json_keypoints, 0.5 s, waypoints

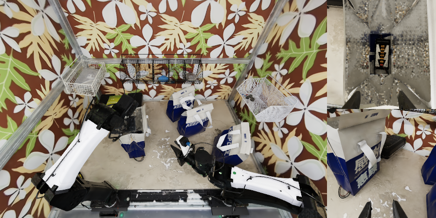R 199 -29 228, 72 65 -23, 67 -74 2, 27. L 257 203 306, 45 7 -89, 15 -99 1, 47. Camera -97 26 839, 66 0 -75, -1 -100 -1
{"right": {"points": [112.4, -107.1, 255.2, 183.2, -11.2, 227.6, 215.0, -46.2, 228.3]}, "left": {"points": [202.4, 195.2, 412.7, 261.7, 169.8, 306.1, 251.4, 236.4, 305.7]}}

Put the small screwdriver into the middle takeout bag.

{"right": {"points": [112.4, -107.1, 255.2, 183.2, -11.2, 227.7, 215.0, -46.1, 228.4]}, "left": {"points": [141.0, 346.3, 355.2, 228.3, 355.9, 267.0, 197.4, 414.2, 267.4]}}
